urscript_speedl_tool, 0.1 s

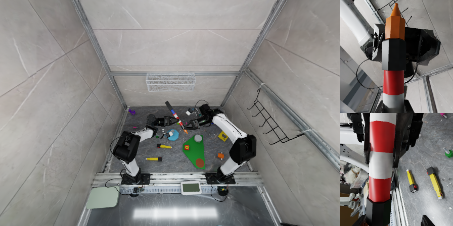R 116 629 398, -91 35 -21, 14 76 64, 61. L 57 597 435, 99 -15 -3, 15 82 55, 20. Camera 910, 0 76 65, 100 0 0

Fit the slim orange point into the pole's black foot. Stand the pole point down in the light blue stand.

speedl(in_tool([-0.015, -0.003, -0.018, 0.00, 0.00, 0.00]), a=5) # right
rq_move(92) # right
speedl(in_tool([-0.009, 0.025, -0.021, -0.14, -0.17, -0.18]), a=5) # left
rq_move(255) # left
